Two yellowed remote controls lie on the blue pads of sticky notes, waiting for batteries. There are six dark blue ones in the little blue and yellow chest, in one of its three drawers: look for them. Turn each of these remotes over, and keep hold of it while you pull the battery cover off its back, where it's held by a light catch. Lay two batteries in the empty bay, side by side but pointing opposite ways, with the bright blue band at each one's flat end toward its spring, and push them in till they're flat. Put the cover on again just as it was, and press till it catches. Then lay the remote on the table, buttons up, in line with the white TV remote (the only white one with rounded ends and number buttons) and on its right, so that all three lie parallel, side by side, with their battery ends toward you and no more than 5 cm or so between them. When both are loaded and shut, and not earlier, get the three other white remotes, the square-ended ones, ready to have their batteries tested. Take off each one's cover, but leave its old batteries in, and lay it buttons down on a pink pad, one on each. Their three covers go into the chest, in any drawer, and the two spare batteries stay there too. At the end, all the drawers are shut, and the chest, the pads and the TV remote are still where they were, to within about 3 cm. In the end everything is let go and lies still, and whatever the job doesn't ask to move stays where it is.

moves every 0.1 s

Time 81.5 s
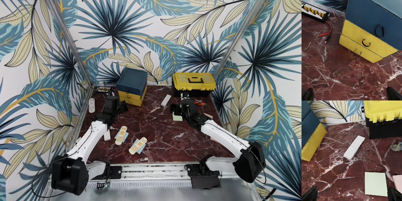C553 R554673374486557581598516506094 L456674372502562578594473520094

L501521476487508506473
L501541451474515513473
L502554429464523517485
L501556415460528519500
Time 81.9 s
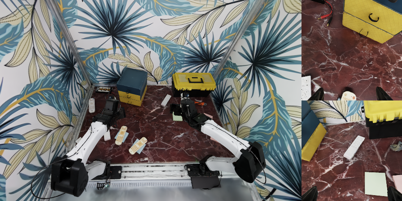C553 R554673374486557581598516506094 L456684361503578563598486513068

L502554414460531517500
L502552417461532515500
L503551433467529512500
L504551447472525509500
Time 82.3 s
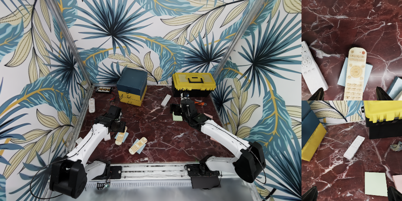C553 R554673374486557581598516506094 L457699341504595532599500488067

L502544466482516505500
L500534481490508503500
L500518493497503501500
L502507499
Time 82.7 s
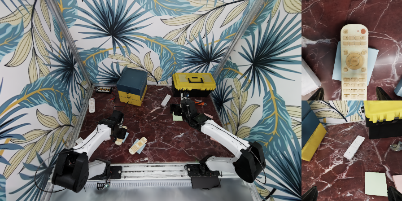C553 R554673374486557581598516506094 L457709335503598521598501480067

L502503499
L501502497
L500503495
L500503494497501500500
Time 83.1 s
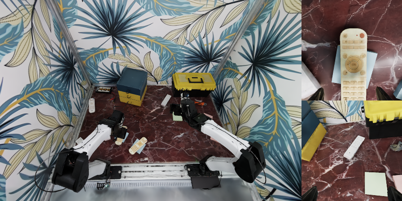C553 R554673374486557581598516506094 L458709336504597522598501479067

L500503494497501500500
L499502495
L500502495
L500502496
L500501498
hold
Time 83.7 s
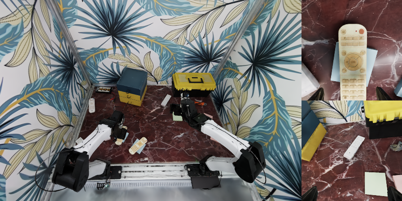C553 R554673374486557581598516506094 L458710335504598520598500479067

hold
hold
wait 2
L502507506503499499500
L504514511505499499500
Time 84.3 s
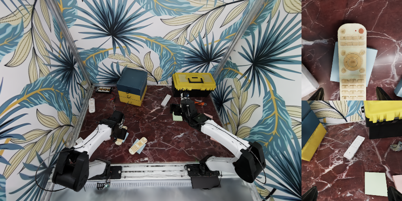C553 R554673374486557581598516506094 L458711335504598520598500478067

L504522509505499499500
L504524507504499499500
L503519504502499500500
L502514502501499500500
